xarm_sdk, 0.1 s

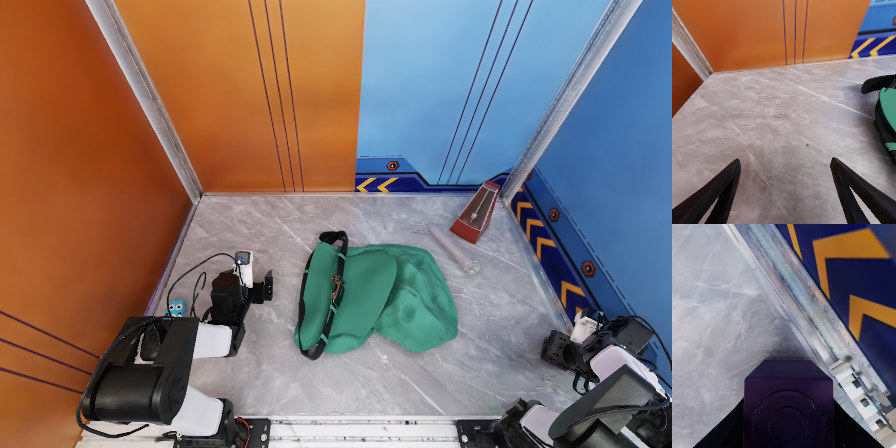R 174 -494 27, 38 -25 -89, -55 -83 0, 57. L 374 296 68, 91 -3 -40, -6 -100 -7, 92. Camera -60 57 793, 65 1 -76, 0 -100 0
right.set_servo_cartesian([174.0, -494.3, 27.3, -179.9, -26.9, -33.7])
right.set_gripper_position(526)
left.set_servo_cartesian([374.5, 295.5, 67.9, -170.8, -65.9, -11.8])
left.set_gripper_position(850)

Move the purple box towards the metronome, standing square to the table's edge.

right.set_servo_cartesian([176.6, -495.0, 34.4, -180.1, -27.6, -32.2])
right.set_gripper_position(151)
left.set_servo_cartesian([374.5, 295.5, 68.0, -170.8, -65.9, -11.8])
